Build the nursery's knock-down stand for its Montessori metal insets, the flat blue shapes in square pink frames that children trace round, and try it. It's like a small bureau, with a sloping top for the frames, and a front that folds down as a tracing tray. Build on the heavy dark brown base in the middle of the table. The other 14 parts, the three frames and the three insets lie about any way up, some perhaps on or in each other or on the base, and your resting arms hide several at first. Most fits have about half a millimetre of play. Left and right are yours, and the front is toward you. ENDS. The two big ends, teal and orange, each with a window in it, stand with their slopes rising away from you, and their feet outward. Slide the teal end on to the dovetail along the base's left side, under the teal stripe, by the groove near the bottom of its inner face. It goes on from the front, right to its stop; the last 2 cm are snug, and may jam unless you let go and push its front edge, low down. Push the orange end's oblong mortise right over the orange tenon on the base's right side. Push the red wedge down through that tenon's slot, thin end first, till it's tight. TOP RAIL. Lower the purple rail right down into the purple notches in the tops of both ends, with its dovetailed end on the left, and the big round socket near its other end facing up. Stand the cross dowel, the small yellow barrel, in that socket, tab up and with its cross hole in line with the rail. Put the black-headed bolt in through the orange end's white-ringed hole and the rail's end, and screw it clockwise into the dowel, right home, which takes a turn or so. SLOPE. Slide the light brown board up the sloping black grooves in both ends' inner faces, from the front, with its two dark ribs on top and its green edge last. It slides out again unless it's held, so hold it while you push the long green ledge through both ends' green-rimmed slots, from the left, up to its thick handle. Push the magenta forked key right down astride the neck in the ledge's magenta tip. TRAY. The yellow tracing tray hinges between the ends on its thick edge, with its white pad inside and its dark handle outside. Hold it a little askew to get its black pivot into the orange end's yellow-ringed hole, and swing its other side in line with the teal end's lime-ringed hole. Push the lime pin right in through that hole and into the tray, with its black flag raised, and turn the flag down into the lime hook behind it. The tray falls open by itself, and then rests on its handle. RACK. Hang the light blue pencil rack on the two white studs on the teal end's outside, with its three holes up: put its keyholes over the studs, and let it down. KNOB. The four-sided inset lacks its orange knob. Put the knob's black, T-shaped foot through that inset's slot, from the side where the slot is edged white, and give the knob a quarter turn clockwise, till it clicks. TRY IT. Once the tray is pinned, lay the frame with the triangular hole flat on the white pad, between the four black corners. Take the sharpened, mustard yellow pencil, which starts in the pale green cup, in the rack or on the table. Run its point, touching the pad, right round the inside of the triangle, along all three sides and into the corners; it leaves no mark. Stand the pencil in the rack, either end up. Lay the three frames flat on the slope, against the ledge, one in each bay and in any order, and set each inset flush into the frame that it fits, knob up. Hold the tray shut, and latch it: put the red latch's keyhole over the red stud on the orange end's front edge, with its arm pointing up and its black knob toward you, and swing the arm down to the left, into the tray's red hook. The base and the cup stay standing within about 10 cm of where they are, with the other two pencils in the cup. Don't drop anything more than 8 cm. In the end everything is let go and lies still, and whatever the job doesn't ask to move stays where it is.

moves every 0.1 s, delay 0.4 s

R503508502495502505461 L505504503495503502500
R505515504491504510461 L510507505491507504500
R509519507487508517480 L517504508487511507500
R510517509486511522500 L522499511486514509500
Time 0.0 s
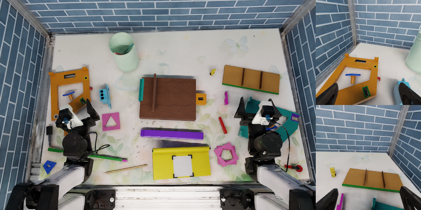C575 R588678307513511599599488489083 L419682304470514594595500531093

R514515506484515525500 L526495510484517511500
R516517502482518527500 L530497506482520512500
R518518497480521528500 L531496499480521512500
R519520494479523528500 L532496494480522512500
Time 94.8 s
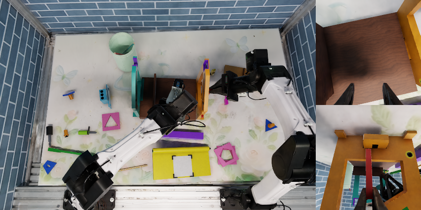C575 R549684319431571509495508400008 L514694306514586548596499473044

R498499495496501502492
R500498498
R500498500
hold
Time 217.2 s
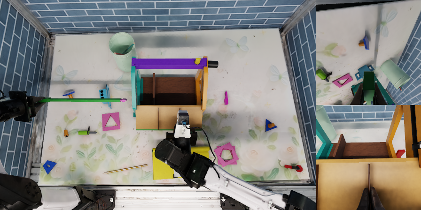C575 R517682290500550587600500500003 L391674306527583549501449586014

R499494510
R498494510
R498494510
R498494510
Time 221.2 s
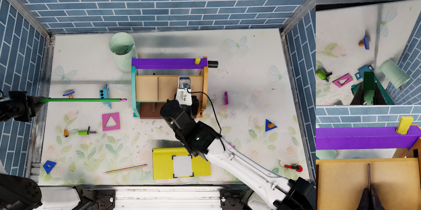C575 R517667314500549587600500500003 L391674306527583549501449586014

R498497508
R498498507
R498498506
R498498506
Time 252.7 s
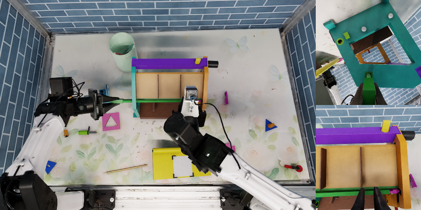C575 R521661303501549587600500499014 L461675305583548527499451587014

L497501503500501496500
L502501502500502496500
L502500501
L502500501
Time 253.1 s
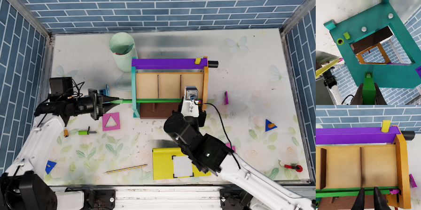C575 R521661303501549587600500499014 L461675305584548527500451587014

hold
hold
hold
hold
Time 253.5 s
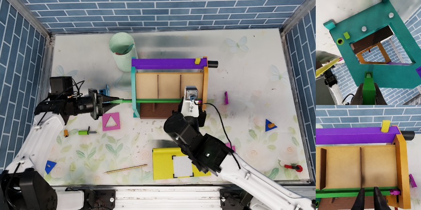C575 R521661303501549587600500499014 L461675305585547526500451587014

hold
hold
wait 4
L502500500
L504499500
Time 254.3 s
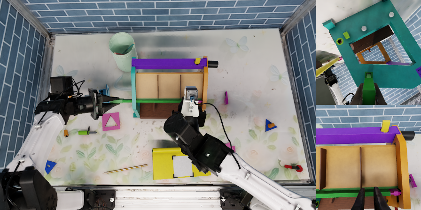C575 R521661303501549587600500499014 L461675305585546526500451587014

L506499499
L508499499
L511499499
L513498499
L513498499
L516498499
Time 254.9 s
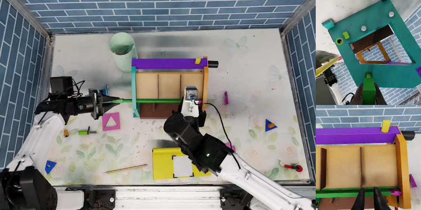C575 R521661303501549587600500499014 L461675305586545526499451587014

L500500500500500500500
hold
hold
hold
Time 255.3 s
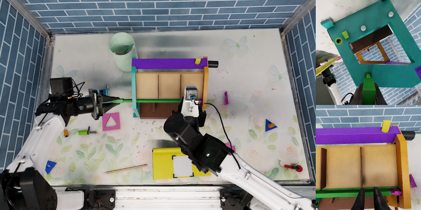C575 R521661303501549587600500499014 L462675305585544527497451587014

L498499500500500501500
L495499500500499502500
L497499499
L500499499
L501499499
hold
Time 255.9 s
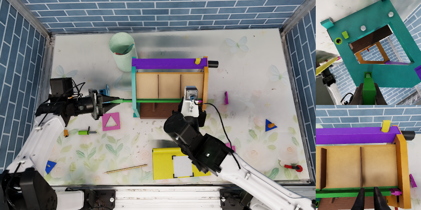C575 R521661303501549587600500499014 L461675305586544527497451587014

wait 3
L494500502500497504500
L488501504500495506500
L489501504500495506500
L490501503500495506500
L491501503500496505500
L491502503500496505500
L491502503500496505500
L491502503500496505500
L492502503500496505500
L492502503500497504500
L493502503500497504500
L493502503500497503500
L494502503500498503500
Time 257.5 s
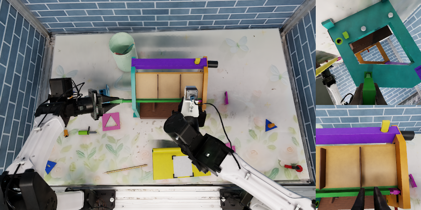C575 R521661303501549587600500499014 L461675305584546528497451587014

L494502503500498502500
L494502503
L494502503
L498501502500499501500
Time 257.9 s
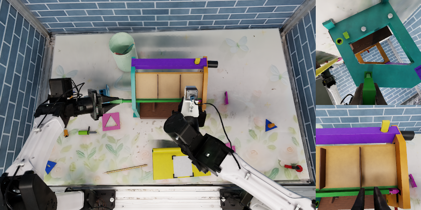C575 R521661303501549587600500499014 L461675305584546528498451587014

L502500500500501500500
L505499498500502499500
L506499499
L508500499
L510500499
L511500499500502498500
L511500499
L511500500501502498500
L513500500501502498500
L514501500501503497500
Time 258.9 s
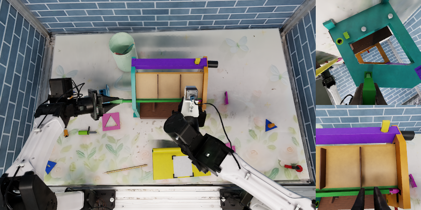C575 R521661303501549587600500499014 L461675305584547528497452587014

L515501500501503497500
L517501500501503497500
L518501499501504497500
L520501499500504497500
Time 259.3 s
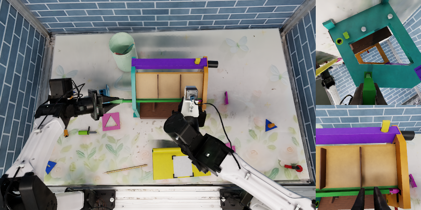C575 R521661303501549587600500499014 L461675305583547529497452587015

L523501499500504497500
L525501499501504497500
L500500500500500500500
hold
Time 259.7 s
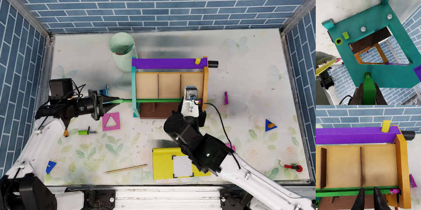C575 R521661303501549587600500499014 L462675305583547530496452587015

hold
L505500499
L505500499
L501500500
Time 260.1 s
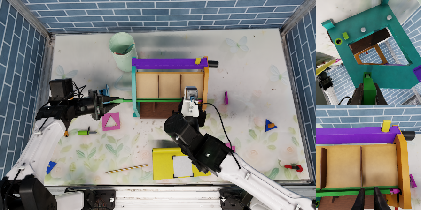C575 R521661303501549587600500499014 L461675305582547531494452588015

L497501501500502498500
L500501501
L503501501501502497500
L503501501501502497500
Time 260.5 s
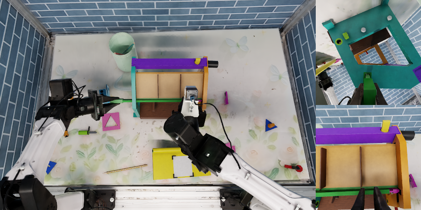C575 R521661303501549587600500499014 L461675305582548531495452588015

L503501501501502497500
L503501501501502497500
L503501501501501497500
L503501501501501497500
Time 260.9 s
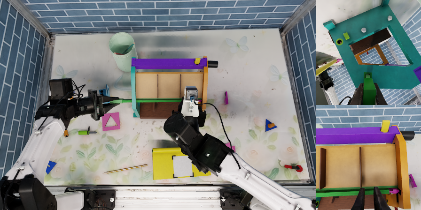C575 R521661303501549587600500499014 L461675305582548530496452588015

L503501501501501497500
L503501500
L502501500
L502501500
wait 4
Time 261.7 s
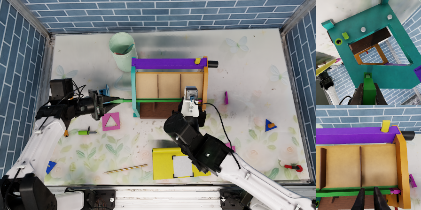C575 R521661303501549587600500499014 L462675305583546530495451587015

hold
L503500499
L505499499
L507499499
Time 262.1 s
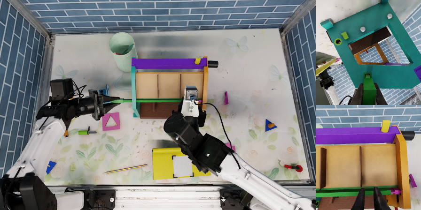C575 R521661303501549587600500499014 L462675305584546530495451587015

L509499499
L509499499
L512499499
L514499499
L500500500500500500500
L500500500
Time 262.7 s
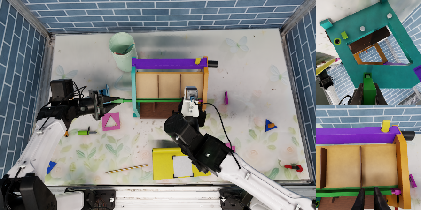C575 R521661303501549587600500499014 L462675305584545531494451587015

hold
hold
L500500499501505503500
L500500499502509505500
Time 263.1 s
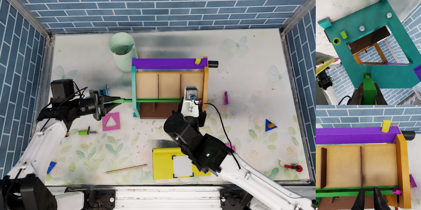C575 R521661303501549587600500499014 L463675305584544532494450587015

L501500498501509505500
L501500498502506505500
L504499498503504504500
L507499497502503503500
L507499498502503503500
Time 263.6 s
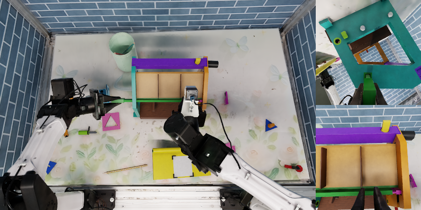C575 R521661303501549587600500499014 L463675306585546527498451587015

L509499497502503503500
L512499497502503503500
L513498497502503503500
L516499497502503503500
L518499497503503503500
L519499497503503503500
L521499497502503503500
L500500500500500500500
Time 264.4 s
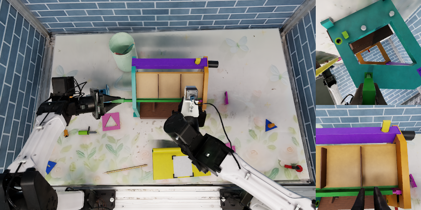C575 R521661303501549587600500499014 L463675306585546527499451587014

L500500500500500500500
hold
hold
hold
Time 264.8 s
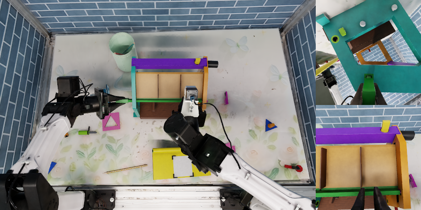C575 R521661303501549587600500499014 L467675305585546525501451587014

L502500499502501502500
L505500498503502504500
L507500498503502504500
L508500499503501504500
L507499499503501504500
L510499498503501504500
L513499498503501504500
L512499498503501504500
L512499498503501504500
L512499498503501503500
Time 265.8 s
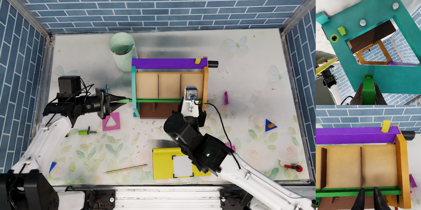C575 R521661303501549587600500499014 L468675305585546525500451587014

L512499498503501503500
L512499498503501504500
L511499498503501504500
L513499498503501504500
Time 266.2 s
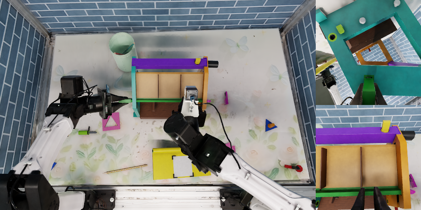C575 R521661303501549587600500499014 L470675305585546525501451587014

L500500500500500500500
hold
hold
hold
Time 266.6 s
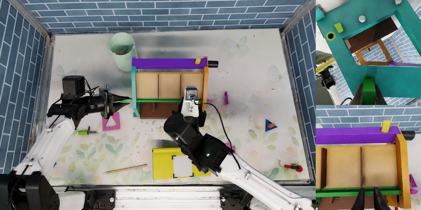C575 R521661303501549587600500499014 L471675305585546526500451587014

R497503502499492499522
R495505503499484499522
R510502503501482504512
R526495503503485509500
R539483500507491515500
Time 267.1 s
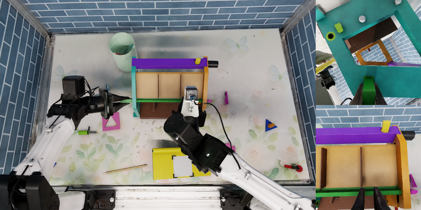C575 R520662303498550587600499502029 L471675305585546526500451587014

R542475498510495520500
R545479495512498521500
R547483495514500520500
R543500500514500514500
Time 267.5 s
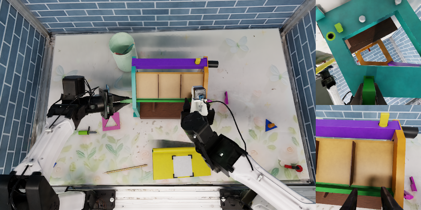C575 R533662303488548587599507510035 L471675305585546526500451587014

R538513506514500509500
R529531512510499501500
R522539514508498496500
R515541514506497492500
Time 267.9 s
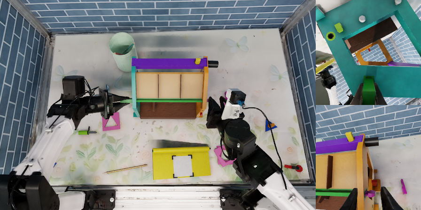C575 R550659302486537592597522506035 L471675305585546526500451587014

R513541513505497490500
R513538509505497489500
R515537506505497488500
R516534500504497489500
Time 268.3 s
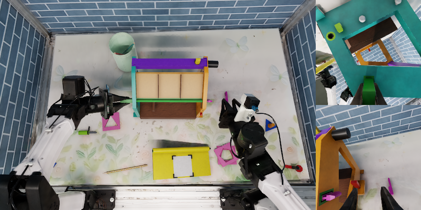C575 R562677305492537593598519501035 L471675305585546526500451587014

R515530497503498490500
R510519499504498493500
R506513502504497496500
R503505505505498498500
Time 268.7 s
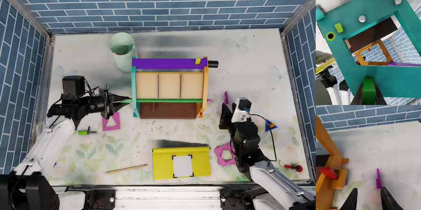C575 R569698305498544590600505500035 L471675305585546526500451587014

R500502506504498499500
R498500505504498500500
R498499505503498500500
R498499505503498500500
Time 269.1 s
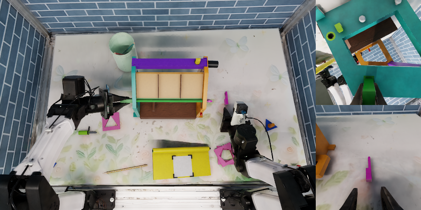C575 R572705305500545589600499500035 L471675305585546526500451587014

R498498505502498500500
R498498505502498500500
R498497504502498501500
R498498502
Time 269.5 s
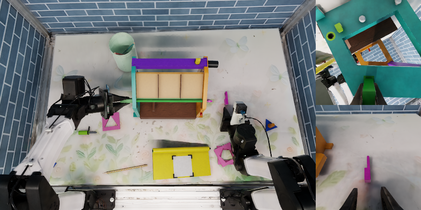C575 R572706305500544590600499501035 L471675305585546526500451587014

R498498502
R498499501
R499499501
hold
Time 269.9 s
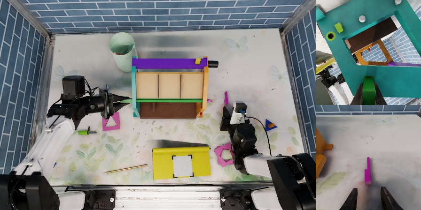C575 R572706306499544590600499501035 L471675305585546526500451587014

hold
hold
hold
hold
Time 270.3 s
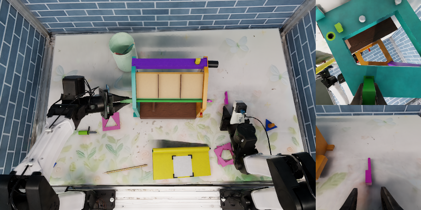C575 R572705306498543590600500502035 L471675305585546526500451587014

hold
R500504504500500499500
R500505509501500499500
R500507513
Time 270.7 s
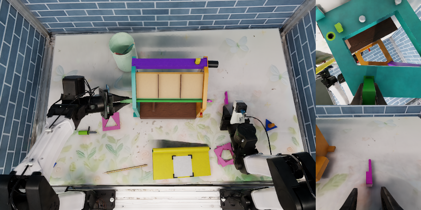C575 R572705306498542591600500503035 L471675305585546526500451587014

R500504517503500500500
R500504517504500500500
R500505516
R499504513
R499501511502500500500
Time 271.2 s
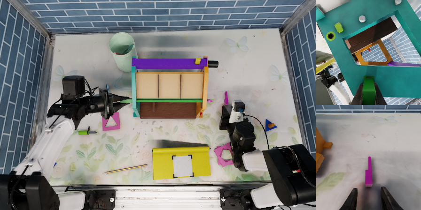C575 R572709309498544590600499503035 L471675305585546526500451587014

R499499508
R499499506
R500500503
R500500502
